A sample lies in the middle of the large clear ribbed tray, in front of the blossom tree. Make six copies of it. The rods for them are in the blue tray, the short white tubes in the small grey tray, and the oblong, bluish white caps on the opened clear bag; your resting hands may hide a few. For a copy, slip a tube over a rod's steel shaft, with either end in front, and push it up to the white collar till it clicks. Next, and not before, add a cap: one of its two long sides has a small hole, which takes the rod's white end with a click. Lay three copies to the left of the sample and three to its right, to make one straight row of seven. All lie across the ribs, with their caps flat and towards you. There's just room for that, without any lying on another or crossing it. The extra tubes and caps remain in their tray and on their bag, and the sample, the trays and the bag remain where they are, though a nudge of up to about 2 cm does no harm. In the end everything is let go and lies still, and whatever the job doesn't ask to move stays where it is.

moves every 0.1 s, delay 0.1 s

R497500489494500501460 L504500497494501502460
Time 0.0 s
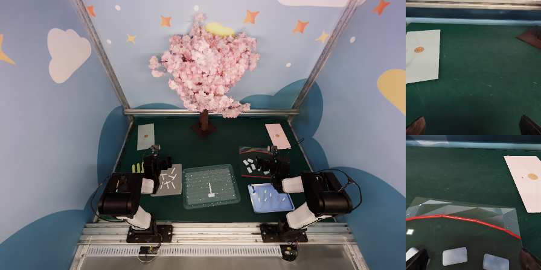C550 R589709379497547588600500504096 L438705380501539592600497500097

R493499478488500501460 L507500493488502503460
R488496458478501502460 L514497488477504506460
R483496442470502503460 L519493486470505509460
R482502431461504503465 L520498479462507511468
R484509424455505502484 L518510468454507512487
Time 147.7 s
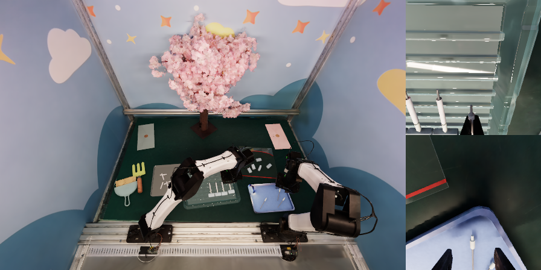C550 R601717332499600498589500455046 L533715342500600497599501514004

R500500501500500500470 L497503504
R500500501501500500484 L498503504
L500503504
L502503504
L502505504
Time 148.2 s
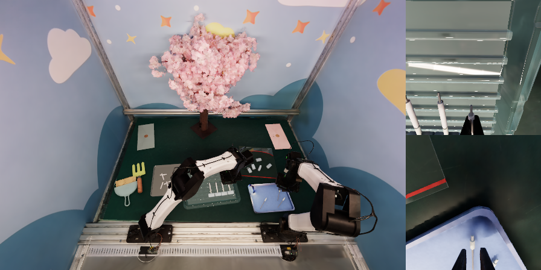C550 R601717332499600498589500455017 L532717342499600496599502514004

L502505504
L502505504
L501505504
L501502504
L502499504
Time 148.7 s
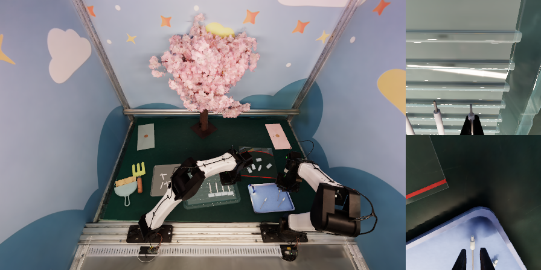C550 R601717332499600498589500455017 L532720341499600496599502514004

L502499504
L502499504
L502499504
L502499504
L502499504
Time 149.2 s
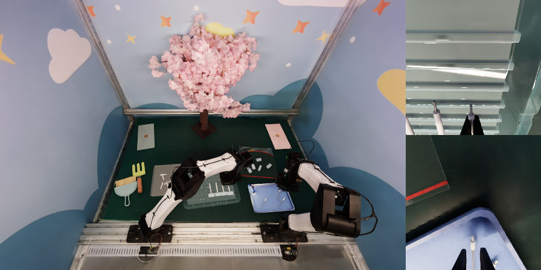C550 R601717332499600499589500455017 L532720341499600496599502514004

L501499504
L501499502
hold
hold
hold
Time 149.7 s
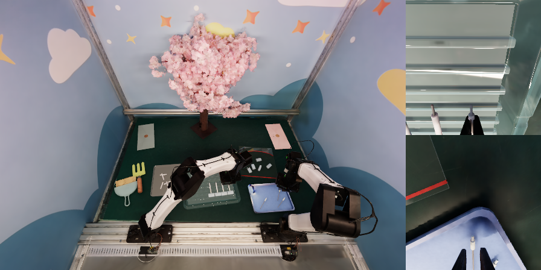C550 R601717332499600499589500455017 L532720342500600497599500514004

L500499500500500501513
L500499500500500501513
L500499500500500501508
hold
hold
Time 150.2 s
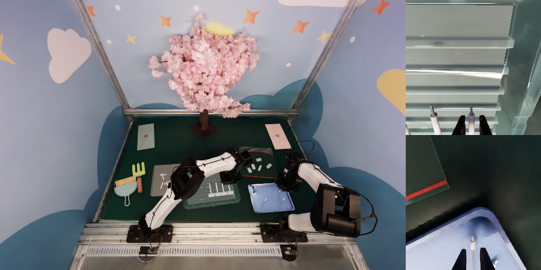C550 R601717332499600499589500455017 L533720342501600497599500514016

hold
L499492500
L499486500
L499476499
L498468499
L486467499499503501500
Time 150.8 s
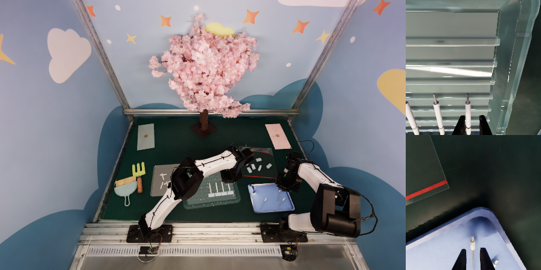C550 R601717332499600499589500455017 L534714343502600498599499514016

L474469499499506502500
L446475502499511503500
L425477507500516502500
L412484510500520501500
L415490516502522498500
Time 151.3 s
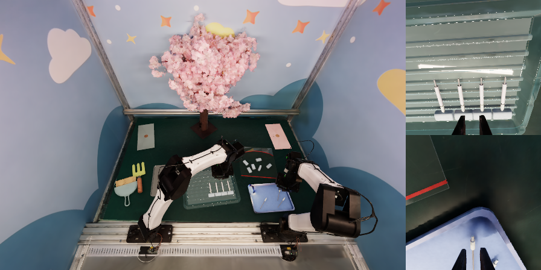C550 R601717332499600499589500455017 L521705344498600496600502507016

L421499516503525497500
L423506515503527497500
L424510515503528497500
L423511516504529497500
L432513515504527497500
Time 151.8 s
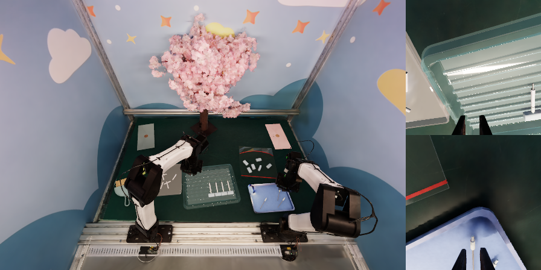C550 R601717332499600499589500455017 L480704350498600495599501484016

L441515513504526497500
L461517511504523497500
L474519508503520497500
L489520506503515498500
L497521505503510498500
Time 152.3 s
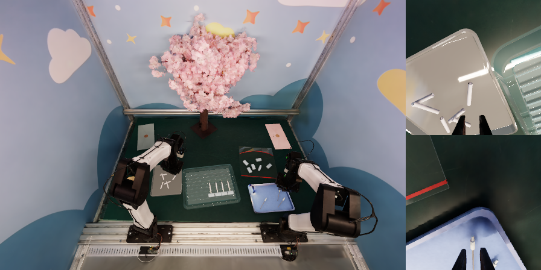C550 R601717332499600499589500455017 L458710353499600496593500463016

L502519503503506498500
L502517502502504498500
L502513502
L502510501
L502509500
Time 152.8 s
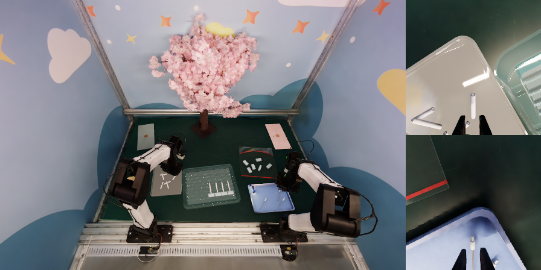C550 R601717332499600499589500455017 L458714354500600499590500457016

L501509498
L501509498
L501509497
L501508497
L501506498
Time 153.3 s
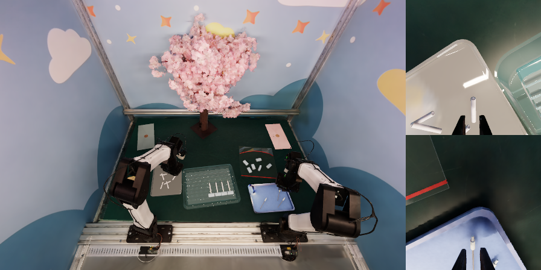C550 R601717332499600499589500455017 L458715354500600500590500456016

L501502500
hold
hold
hold
R502497491500507500500
R503494483500514500500
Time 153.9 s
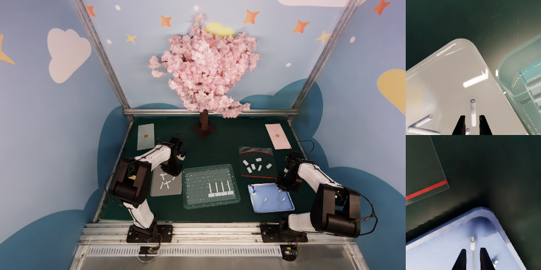C550 R601717332499600499589500454017 L458716354500600499590500456016

R503492476499519500500
R504491475499521501500
R503494479498518501500
R502499481497517501500
R502502483497515501500
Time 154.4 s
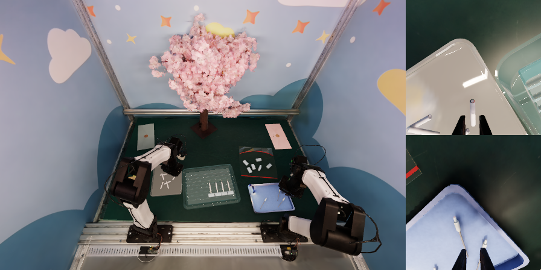C550 R602713326500600501578501438017 L458716354500600499590500456016

R502504484497514501500
R502503486498513501500
R501502491499510501500
R500504494499507501500
R500507497499504501500
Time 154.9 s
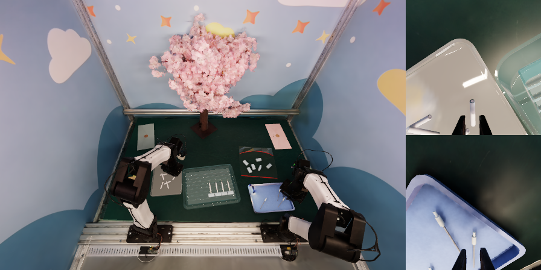C550 R603714321499600500569500428017 L458716354500600499590499456016

R500508498
R501506500
R502504501
R502502502
R502502501
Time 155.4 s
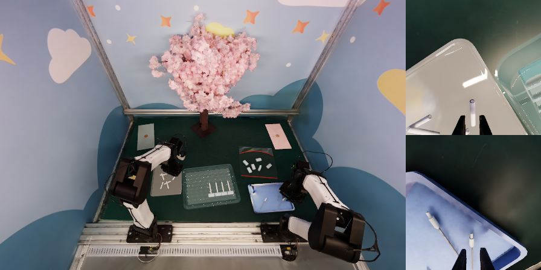C550 R603716320499600499568500427017 L458716354500600499590499456016

R501502501
R501502501
hold
hold
hold
hold
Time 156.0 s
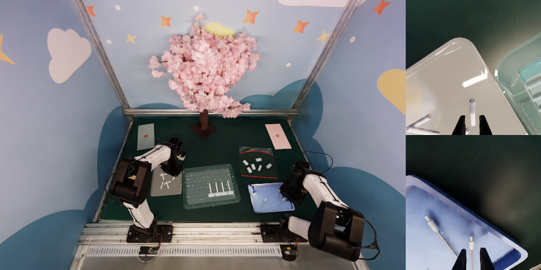C550 R603716320499600499567500426017 L458716354500600499590499456016

hold
R485497500500498500500
R471495499500496500500
R470495499500495500500
R467493496500496500500
R468493494499498500500
R468493494498498499500
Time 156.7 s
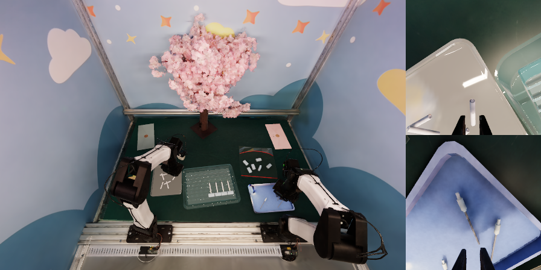C550 R593715321498600500572502431017 L458716354500600499590499456016

R473495495499499499500
R479497497
R483497500500501499500
R486498501500500499500
R488498501
